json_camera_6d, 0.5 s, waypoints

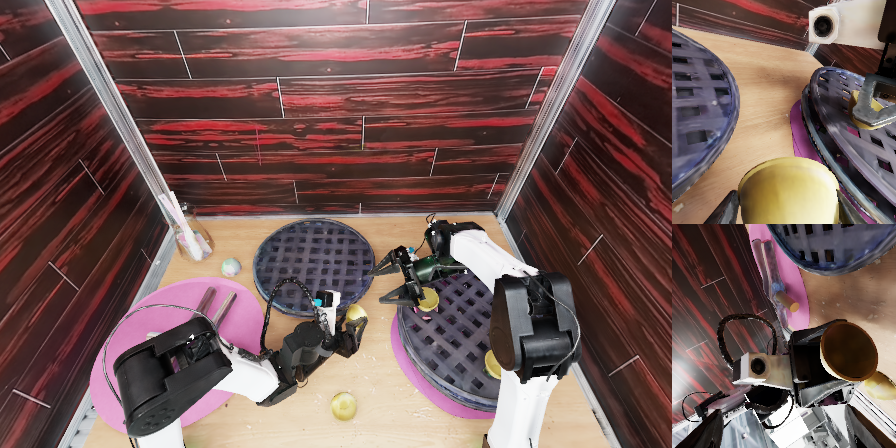R 99 143 725, -92 36 17, 40 84 37, 77. L 43 226 763, 66 -35 66, 73 7 -68, 58. Camera 796, -3 -70 -71
{"right": {"position": [0.099, 0.143, 0.725], "rotation": [0.013, -0.410, 0.912, 0.398, 0.839, 0.371], "gripper": 0.077}, "left": {"position": [0.043, 0.226, 0.763], "rotation": [-0.195, -0.933, -0.304, 0.726, 0.072, -0.684], "gripper": 0.058}}

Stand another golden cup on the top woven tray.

{"right": {"position": [0.099, 0.143, 0.726], "rotation": [0.013, -0.410, 0.912, 0.399, 0.838, 0.371], "gripper": 0.076}, "left": {"position": [0.052, 0.167, 0.728], "rotation": [-0.399, -0.835, -0.379, 0.640, 0.042, -0.767], "gripper": 0.058}}
